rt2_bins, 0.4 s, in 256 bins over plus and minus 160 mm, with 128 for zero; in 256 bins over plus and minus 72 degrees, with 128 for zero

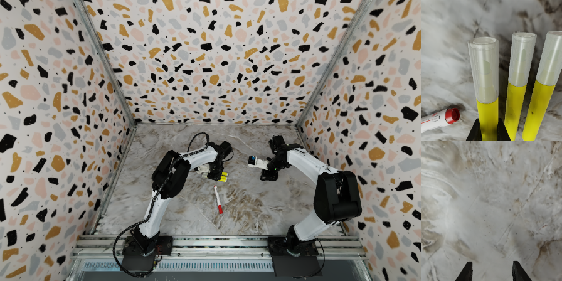R 298 -221 92, 8 24 -97, 94 -34 -1, 38. L 315 12 31, -2 -8 -100, 98 -22 0, 14. Camera -133 53 875, 64 -1 -77, 0 -100 1

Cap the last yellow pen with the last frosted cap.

0 128 127 128 128 128 128 150 126 129 118 128 128 128 255
